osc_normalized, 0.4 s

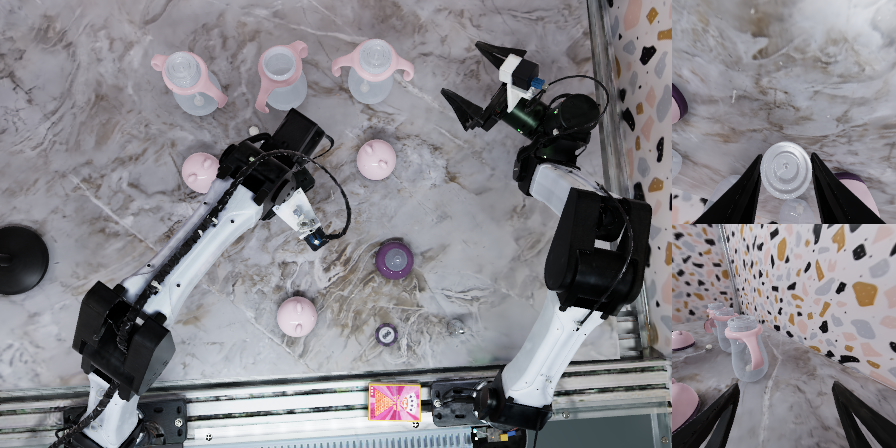R 542 -286 103, 64 77 0, 77 -64 -1, 94. L 376 21 48, 11 -5 -99, -54 83 -10, 47. Camera 221 -45 943, 10 -2 -99, -6 -100 1

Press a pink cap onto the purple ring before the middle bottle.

[-0.167, 0.106, 0.122, -0.020, -0.093, -0.023, -0.99, 0.048, 0.020, 0.113, -0.234, 0.094, 0.205, 0.08]
